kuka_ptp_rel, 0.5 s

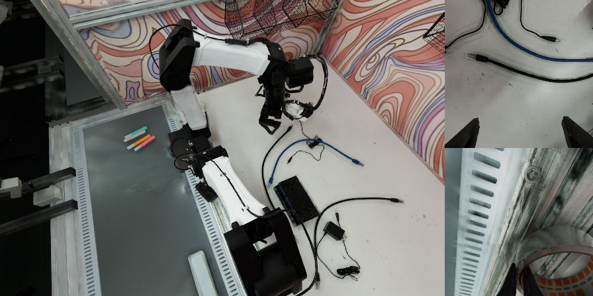R joints 91 121 91 -60 -1 -18, -12 91 24, -1 -2 -100, 94 34 -2, 10. L joints -13 81 63 -60 7 32, 267 219 119, 16 -17 -97, -71 -70 0, 90. Camera -62 -102 710, 18 44 -88, 92 -38 0

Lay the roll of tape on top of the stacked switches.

R: PTP_REL {A1 -0.03, A2 -1.78, A3 5.21, A4 -7.15, A5 -0.14, A6 -0.14}
R: GRIP(0.0)
L: PTP_REL {A1 0.09, A2 0.03, A3 0.01, A4 0.10, A5 0.11, A6 -0.14}
L: GRIP(90.2)
